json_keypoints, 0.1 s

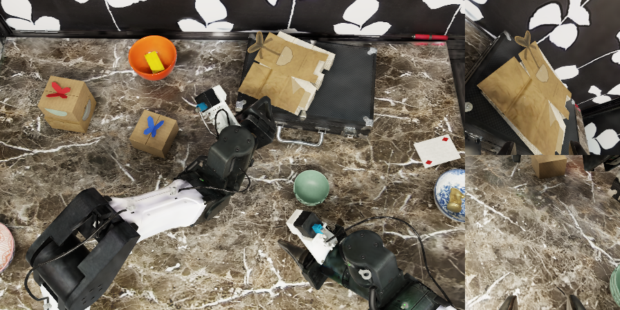R 201 -92 110, 55 68 -48, 78 -63 -1, 36. L 449 -35 148, 91 -33 -24, -2 -63 78, 40. Camera -1 -3 939, 40 2 -92, 1 -100 -2
{"right": {"points": [135.6, -174.2, 168.3, 179.7, -74.8, 110.5, 223.2, -109.9, 110.2]}, "left": {"points": [339.7, 4.3, 176.7, 448.6, -54.3, 171.7, 450.0, -16.5, 124.6]}}

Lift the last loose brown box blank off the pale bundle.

{"right": {"points": [135.7, -174.2, 168.3, 179.9, -74.9, 110.4, 223.1, -109.9, 110.2]}, "left": {"points": [340.6, 3.9, 154.9, 452.5, -48.4, 159.7, 451.3, -21.9, 106.4]}}
